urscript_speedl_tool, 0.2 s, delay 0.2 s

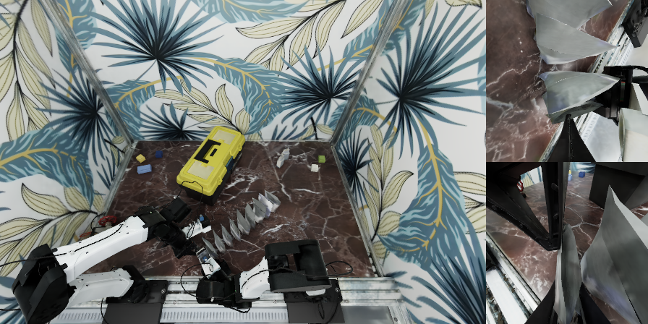R -133 857 209, -54 52 67, 78 -1 63, 20. L -167 801 227, 45 87 -18, 51 -42 -75, 0. Camera 894, 0 78 62, 100 0 0

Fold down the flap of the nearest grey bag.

speedl(in_tool([0.000, 0.000, 0.000, 0.00, 0.00, 0.00]), a=5) # right
rq_move(230) # right
speedl(in_tool([0.000, 0.000, 0.000, 0.01, -0.01, 0.01]), a=5) # left
rq_move(255) # left
